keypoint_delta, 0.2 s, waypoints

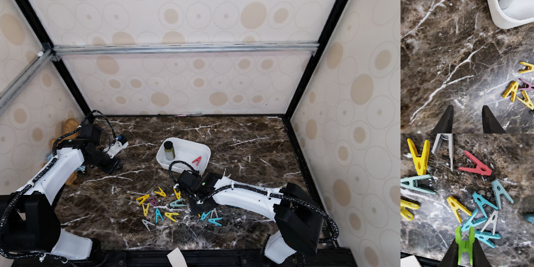R 3 795 303, -6 98 19, 96 1 27, 17. L -345 739 448, 20 93 31, 83 1 -55, 33. Camera 883, 0 77 64, 100 0 0

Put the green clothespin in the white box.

R485473584486492510443492516 L499501500506499498498499503
